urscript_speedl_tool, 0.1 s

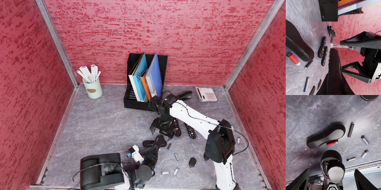R 107 781 376, -9 98 -20, 89 -2 -46, 80. L 77 800 316, 46 13 88, 5 -99 12, 20. Camera 910, 1 76 65, 100 -1 0

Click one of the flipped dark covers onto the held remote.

speedl(in_tool([0.002, 0.000, -0.004, 0.00, 0.00, 0.00]), a=5) # right
rq_move(38) # right
speedl(in_tool([0.000, 0.000, 0.000, 0.00, 0.00, 0.00]), a=5) # left
rq_move(255) # left
